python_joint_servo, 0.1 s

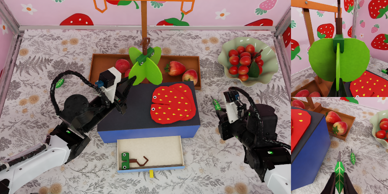R joints 5 58 28 -9 -12 -12, 300 -241 130, 73 28 -62, 37 -93 3, 15. L joints -33 84 37 48 12 0, 352 41 254, 72 -70 2, -70 -72 0, 3. Camera 5 -6 867, 43 1 -90, 0 -100 -1
right.servo_j([0.094, 1.018, 0.483, -0.151, -0.212, -0.209])
right.gripper.move(0.015)
left.servo_j([-0.574, 1.469, 0.641, 0.844, 0.202, 0.003])
left.gripper.move(0.003)

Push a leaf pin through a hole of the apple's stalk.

right.servo_j([0.194, 1.029, 0.736, -0.450, -0.189, -0.189])
right.gripper.move(0.000)
left.gripper.move(0.000)
